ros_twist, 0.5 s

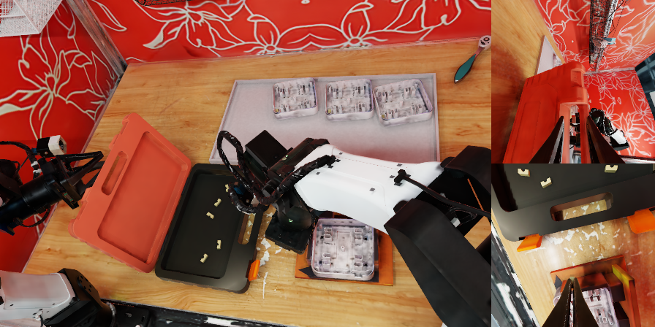R 185 -49 68, 3 25 -97, 96 -27 -4, 5. L 250 309 195, 70 -71 -13, -1 -19 98, 32. Camera -92 -191 705, 53 32 -79, 19 -95 -26

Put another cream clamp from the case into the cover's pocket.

right_twist: {linear: {x: -0.062, y: -0.169, z: -0.016}, angular: {x: 0.03, y: -0.01, z: 0.30}}
right_gripper: {position: 0.000}
left_twist: {linear: {x: 0.000, y: 0.000, z: 0.000}, angular: {x: 0.00, y: 0.00, z: 0.00}}
left_gripper: {position: 0.032}
